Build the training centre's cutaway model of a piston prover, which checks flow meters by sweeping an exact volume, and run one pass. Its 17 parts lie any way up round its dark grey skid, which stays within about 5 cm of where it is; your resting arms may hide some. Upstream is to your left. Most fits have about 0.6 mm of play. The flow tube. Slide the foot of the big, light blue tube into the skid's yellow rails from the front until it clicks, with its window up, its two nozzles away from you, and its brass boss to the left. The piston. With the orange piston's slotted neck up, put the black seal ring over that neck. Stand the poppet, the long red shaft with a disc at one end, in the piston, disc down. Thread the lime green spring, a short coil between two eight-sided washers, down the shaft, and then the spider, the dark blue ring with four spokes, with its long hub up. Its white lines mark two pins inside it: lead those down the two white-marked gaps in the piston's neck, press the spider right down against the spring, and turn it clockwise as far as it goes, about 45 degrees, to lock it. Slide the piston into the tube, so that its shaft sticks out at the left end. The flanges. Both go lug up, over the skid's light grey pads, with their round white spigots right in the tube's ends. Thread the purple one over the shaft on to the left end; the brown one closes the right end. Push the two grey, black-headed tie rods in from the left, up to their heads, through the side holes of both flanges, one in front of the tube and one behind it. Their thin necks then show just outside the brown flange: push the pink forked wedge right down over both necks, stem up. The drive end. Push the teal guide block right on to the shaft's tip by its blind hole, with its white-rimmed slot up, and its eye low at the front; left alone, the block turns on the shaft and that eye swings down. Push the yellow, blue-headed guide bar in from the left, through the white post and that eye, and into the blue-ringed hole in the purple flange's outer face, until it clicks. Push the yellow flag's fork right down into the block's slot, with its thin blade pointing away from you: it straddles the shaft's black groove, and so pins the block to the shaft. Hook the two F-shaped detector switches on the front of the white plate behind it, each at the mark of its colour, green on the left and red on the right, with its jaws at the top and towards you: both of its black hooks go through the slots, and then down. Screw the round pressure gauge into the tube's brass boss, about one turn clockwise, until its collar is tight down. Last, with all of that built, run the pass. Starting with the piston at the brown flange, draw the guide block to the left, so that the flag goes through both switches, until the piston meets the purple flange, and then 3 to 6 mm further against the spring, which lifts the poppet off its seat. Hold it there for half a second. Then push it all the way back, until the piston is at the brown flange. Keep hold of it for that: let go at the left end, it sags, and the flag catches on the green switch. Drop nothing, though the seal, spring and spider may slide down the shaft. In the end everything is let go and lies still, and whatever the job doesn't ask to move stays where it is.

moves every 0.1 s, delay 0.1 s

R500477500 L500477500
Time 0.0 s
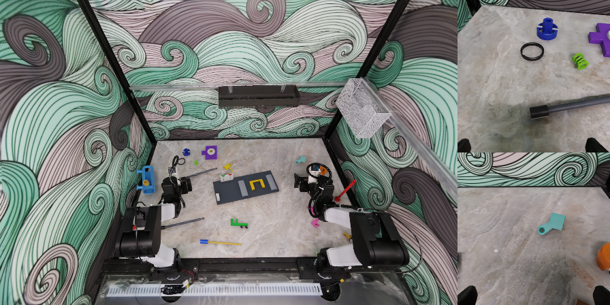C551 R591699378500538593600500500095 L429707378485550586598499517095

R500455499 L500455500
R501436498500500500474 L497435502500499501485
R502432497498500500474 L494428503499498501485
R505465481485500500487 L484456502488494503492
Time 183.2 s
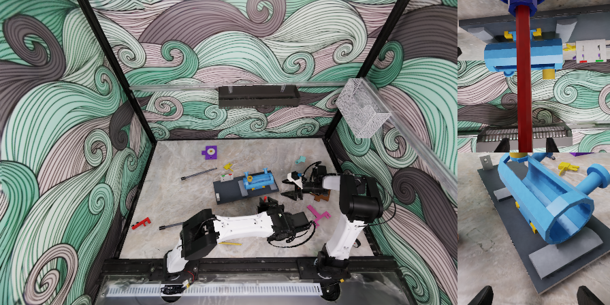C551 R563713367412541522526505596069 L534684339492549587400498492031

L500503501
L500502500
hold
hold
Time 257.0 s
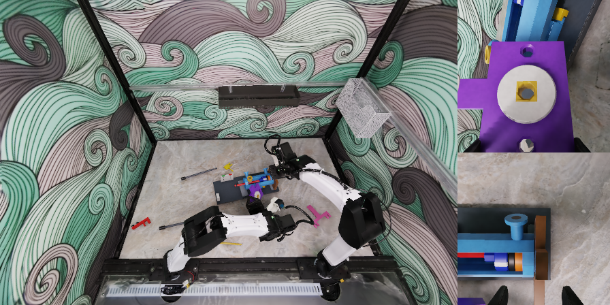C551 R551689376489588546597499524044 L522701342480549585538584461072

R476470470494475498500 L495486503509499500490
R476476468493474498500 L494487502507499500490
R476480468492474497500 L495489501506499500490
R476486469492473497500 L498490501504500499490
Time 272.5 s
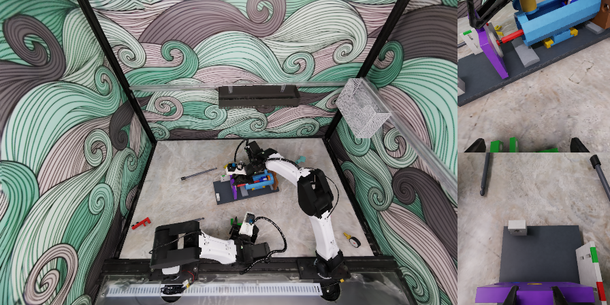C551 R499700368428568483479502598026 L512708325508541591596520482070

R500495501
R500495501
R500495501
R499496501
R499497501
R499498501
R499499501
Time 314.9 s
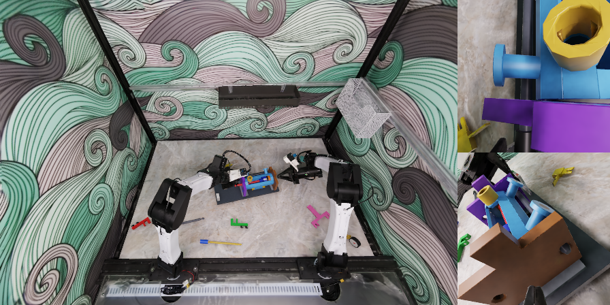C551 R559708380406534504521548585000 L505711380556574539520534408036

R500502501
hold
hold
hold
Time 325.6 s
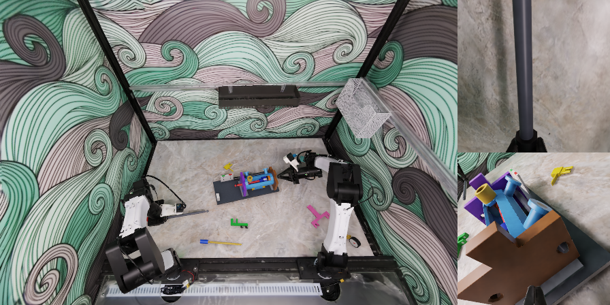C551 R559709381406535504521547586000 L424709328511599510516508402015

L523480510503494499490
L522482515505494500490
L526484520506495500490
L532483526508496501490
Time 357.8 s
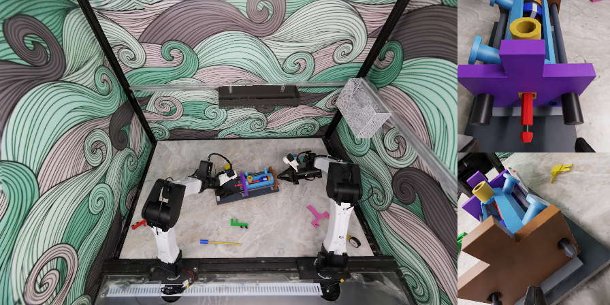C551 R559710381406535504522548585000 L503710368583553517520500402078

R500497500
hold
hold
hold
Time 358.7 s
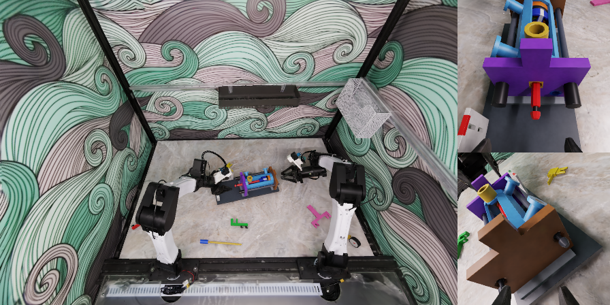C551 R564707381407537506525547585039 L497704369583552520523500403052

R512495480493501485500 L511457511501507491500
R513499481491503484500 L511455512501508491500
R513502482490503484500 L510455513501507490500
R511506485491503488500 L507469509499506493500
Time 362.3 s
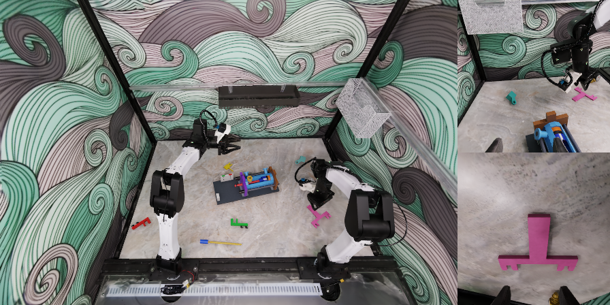C551 R599710339510597479586502552040 L510655392600507496496505400042

R503502498498499497500
R503502499498499497500
R503502499498499497500
R502502499
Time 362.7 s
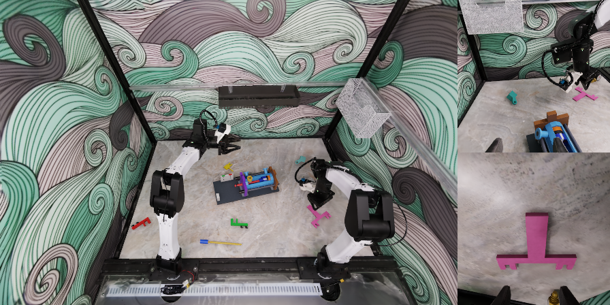C551 R599710339512597479586501552040 L510655392600507497496506400042

R502502499
R501502499
R500502499
R500502499
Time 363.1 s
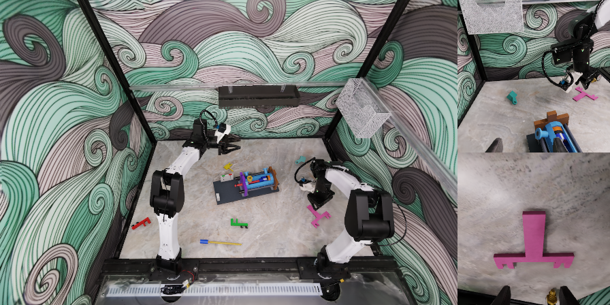C551 R600710339514597478585499552040 L510655392600507497496506400042

hold
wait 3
R502510498
R503519498
R504524497
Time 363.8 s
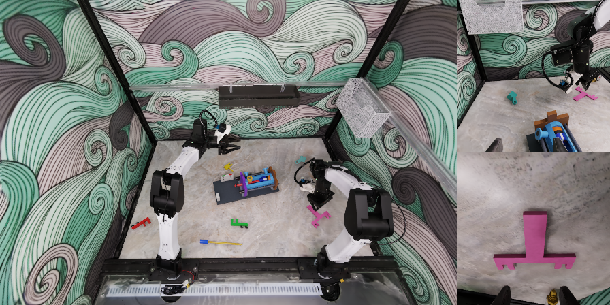C551 R600712338514596477585500552040 L510655392600507497496506400042

R504524500
R504520504504500500500
R505517505504500500500
R505513506504500500500
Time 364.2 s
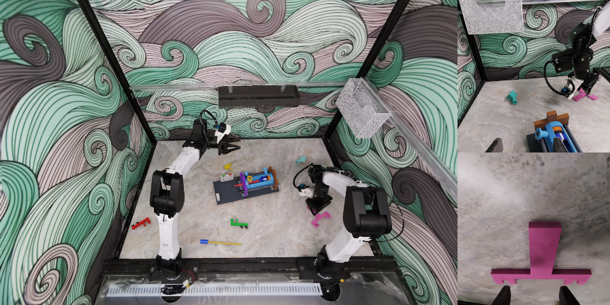C551 R600719336514596475586501552040 L510655392600507497496506400042

R504512505503500500500
R504511504503499500500
R504511502
R504511502
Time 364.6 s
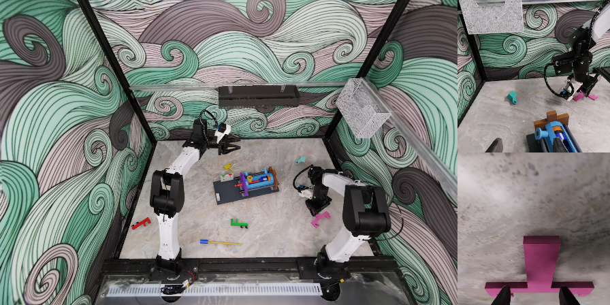C551 R601722336514596476586501551040 L510655392600507497496506400042

R504509502
R504507503
R503504503
R503503503
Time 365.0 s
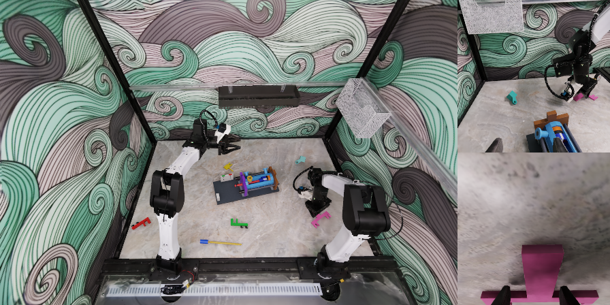C551 R601724336514596476586500551040 L510655392600507497496505400042

R503503502
R503503502
R502502501
R501501501
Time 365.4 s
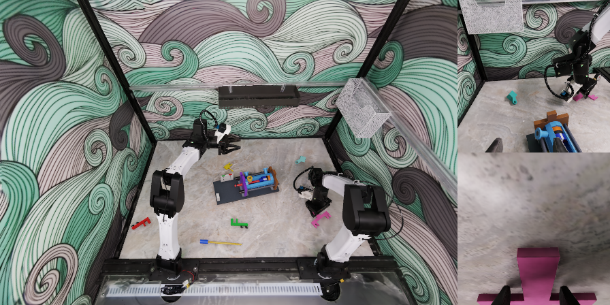C551 R601724336514596477586500552040 L510655392600507497496505400042

hold
hold
R500500500500500500460
R501500500500500500460
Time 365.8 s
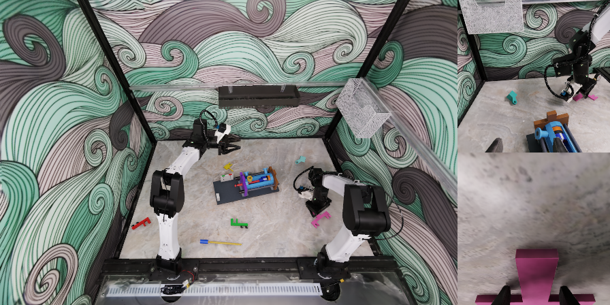C551 R601724336514596477585500552031 L510655392600507497496505400042

R501500501501501500479
R501500501501501500479
R501500501500501500479
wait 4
R500485501 L515500499
R500470501 L529500499
R500470501 L527500499
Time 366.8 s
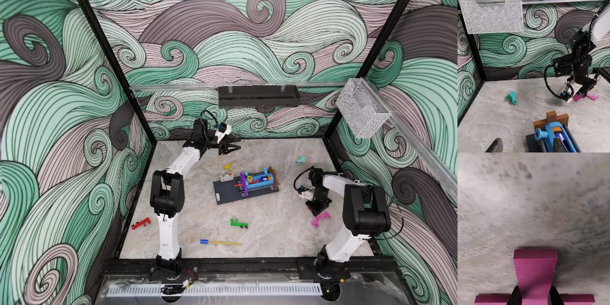C551 R602724336513596477585501552021 L512655392600507496496505400042

R492463506504497503490 L517500502
R484461508505495507490 L504499507
R477458512506493509490 L496498510502497499500
R472457516507491512490 L496498509502497499500
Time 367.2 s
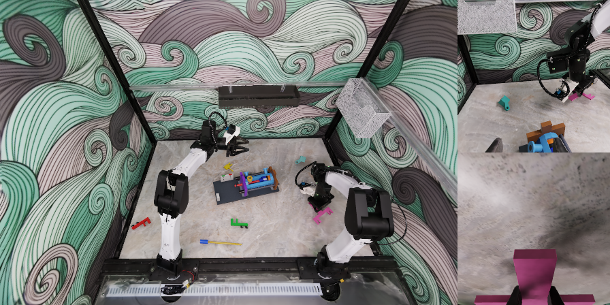C551 R601715339512597481585500553021 L519656389600507493493504400042

R467459516507489515490 L495498509502497499500
R466462514506489515490 L496499507
R465461514507489516490 L498500504
R463460515508489517490
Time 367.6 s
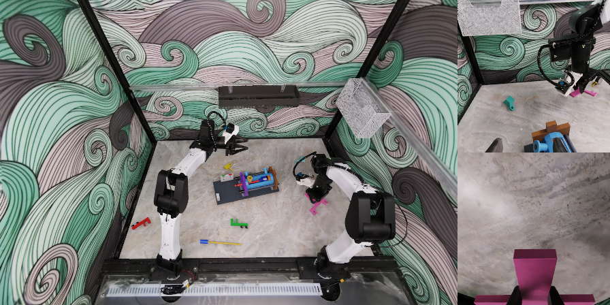C551 R594705346504599489579504561021 L518655391600507496496506400042

R465462514508490517490
R463462516509489517490
R462462516509488518490
R463465515509489517490
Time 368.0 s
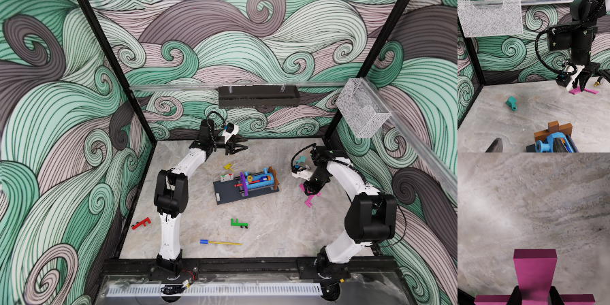C551 R585695353490599498571509570021 L518655391600506497496507400042

R462466516509488518490
R461467517508488518490
R463471516507489517490
R461471518508488518490
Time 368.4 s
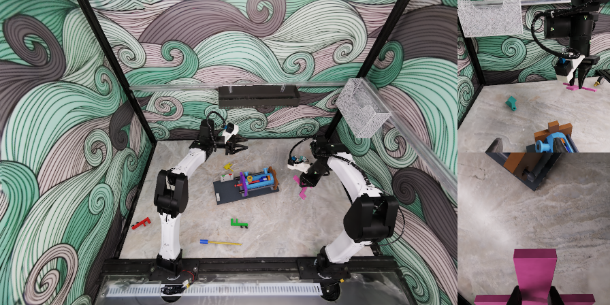C551 R578688358478597504563511577021 L518655391600506497496507400042

R459472518508487519490
R463473516508488517490
R461472518509488518490
R459471519510487519490
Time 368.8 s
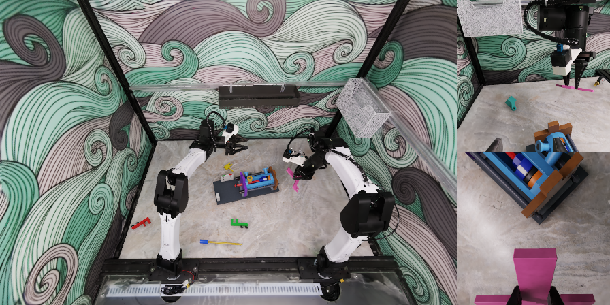C551 R570682364465593508554513583021 L518655391600506497496506400042

R463474517509489518490
R460473519510488519490
R458472521511487520490
R462474520511488518490
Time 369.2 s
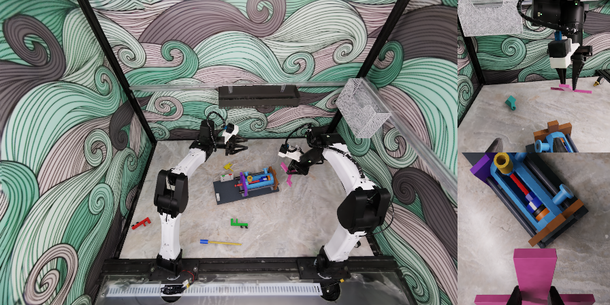C551 R561677370451586510543514589021 L518655391600507497496506400042

R460473521512487519490
R457472522512486521490
R463474520511488518490
R460474521512487520490
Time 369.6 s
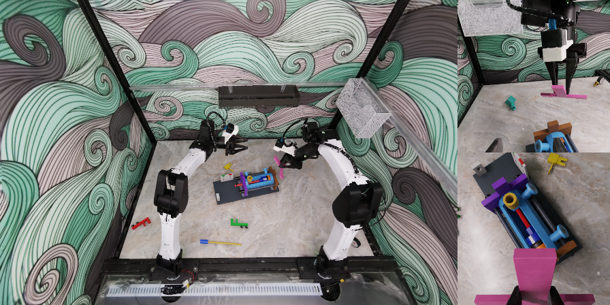C551 R554674376440579511533512594021 L518655391600507497496506400042

R458473521513486521490
R463474518512488518490
R462476518512488519490
R464476516511488518490
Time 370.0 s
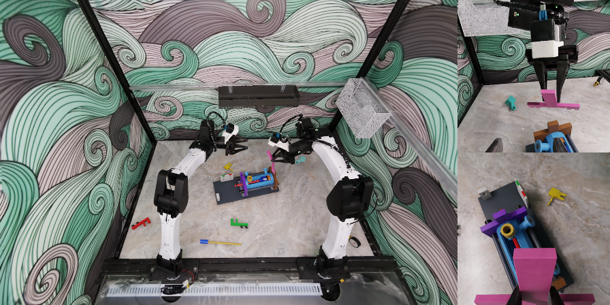C551 R545672382429570511523508597021 L518655391600507497496506400042

R465475517512488519490
R471477512510490515490
R474479508509491514490
R476479508508491513490
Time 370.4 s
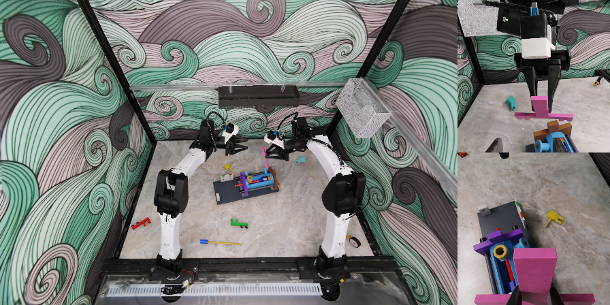C551 R538670388421560510515503599021 L518655391600507497496506400042

R476480508508492513490
R477482507507492512490
R479483504506493511490
R480483504506493511490
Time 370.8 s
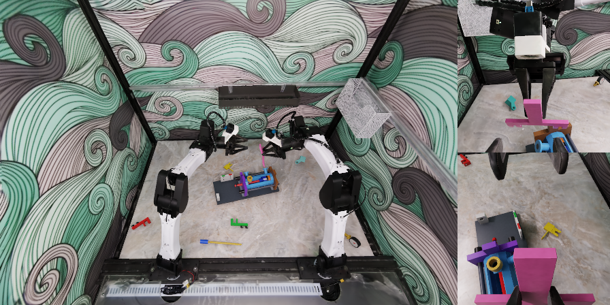C551 R535670390417555509511500599021 L518655391600507497496506400042

R480482504506493511490
R481482504507493511490
R483482503506494509490
R485483500505494508490
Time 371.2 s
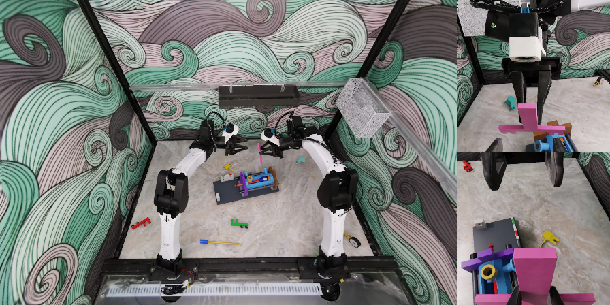C551 R533670392415551508508498600021 L518655391600507497496506400042

R487483499504495507490
R488484498504495507490
R489485497503496506490
R489485497503496506490
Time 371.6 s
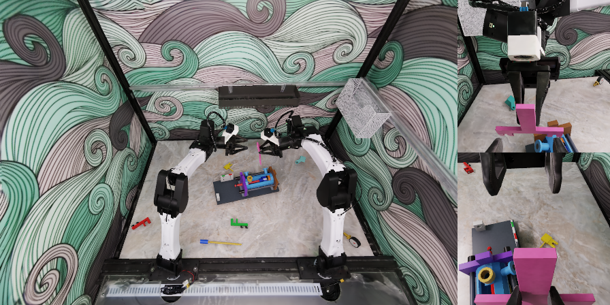C551 R532669393414550508507497600021 L518655391600507497496506400042

R490487498503496505490
R494490499502498504490
R497495500
hold
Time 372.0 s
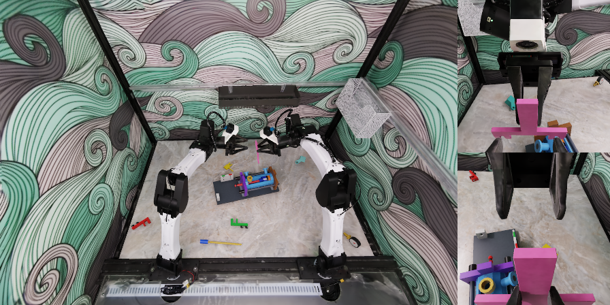C551 R529665392411545506504494600021 L518655391600507497496506400042

hold
R501502499
R501502499
R501502499
R501502499
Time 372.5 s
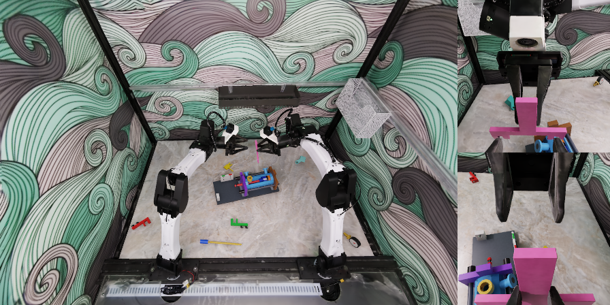C551 R529665392411545506504493600021 L518655391600507497496506400042

R501502499
hold
hold
hold
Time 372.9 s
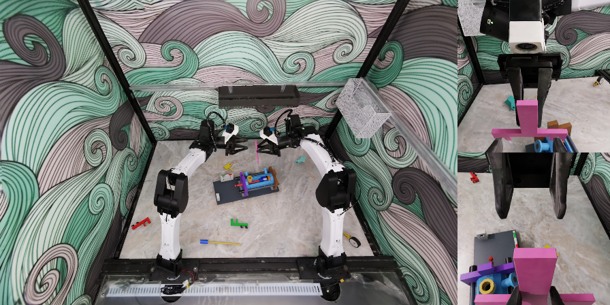C551 R529666392411545506504495600021 L518655391600507497496506400042

R501498500
R501498500
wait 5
L509500501
L516502501500501500500
L518502503
L519500503
L516495504
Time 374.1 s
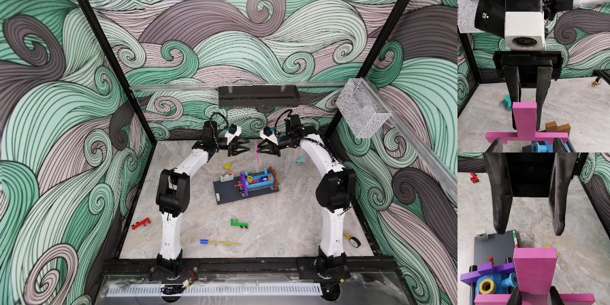C551 R529666392411545506504495600021 L521658391600507495495503400042

L512491504503499499500
L508490505504499499500
L508491505504499499500
L509493505503499499500
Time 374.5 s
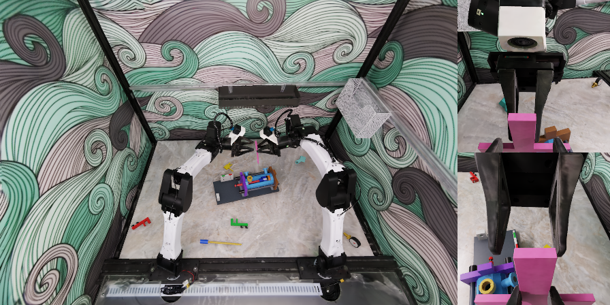C551 R529666392411545506504495600021 L525658391600508495494503400042

L511495504503499499500
L512495503
L509494504503499499500
L506492505504499499500
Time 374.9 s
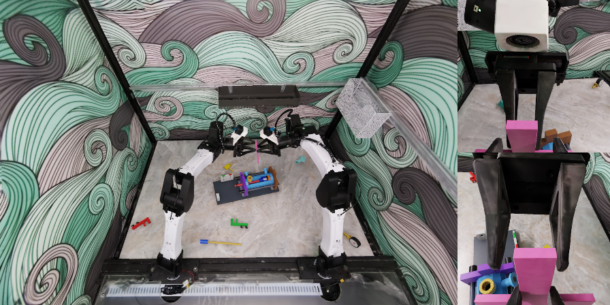C551 R529665392411545506504494600021 L527658391600508495494502400042

L503491505504499498500
L502491505504499499500
L501493504503499499500
L501493504503499499500
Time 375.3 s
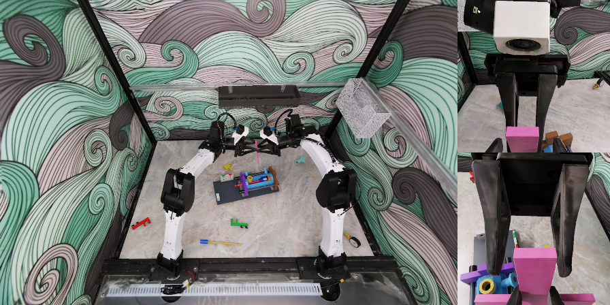C551 R529665392411545506504494600021 L528658391600508495495503400042

L501495503
L501496502
L501497502
hold
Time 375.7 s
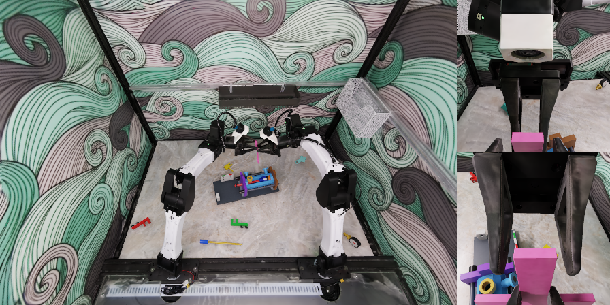C551 R529665392411545506504494600021 L528656392600508496495505400042

hold
hold
hold
L500500499500500500460
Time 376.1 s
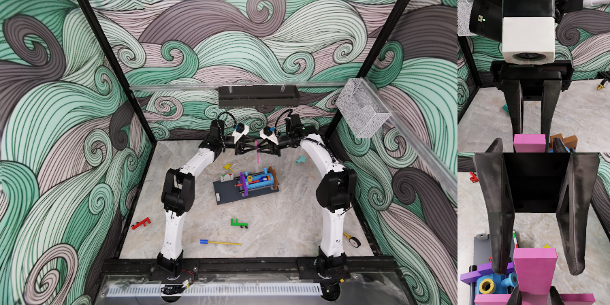C551 R529665392411545506504494600021 L528656392600507496496505400042

L500500499500500500460
L500500500500500500480
L500501501500499500480
L500501501500499500480
L500501500
L500501500
hold
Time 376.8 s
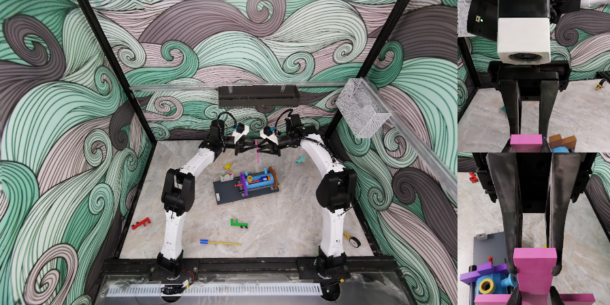C551 R529665392411545507505494600021 L529656392600507495495506400021

hold
R500500500500499500515
R500500500500499500515
R499500500500499500513
